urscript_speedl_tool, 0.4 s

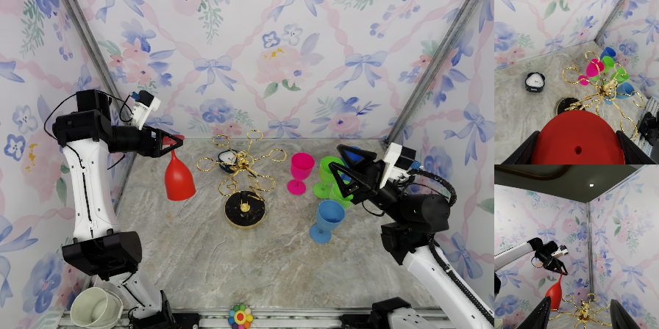R 196 442 369, -78 -42 47, 48 8 87, 59. L -205 505 488, 72 51 47, 68 -38 -63, 73. Camera 902, -1 78 62, 100 1 0

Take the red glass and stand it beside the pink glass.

speedl(in_tool([-0.016, 0.002, 0.023, 0.00, -0.01, 0.01]), a=5) # right
rq_move(88) # right
speedl(in_tool([0.076, 0.110, -0.001, -0.14, 0.30, -0.94]), a=5) # left
rq_move(81) # left
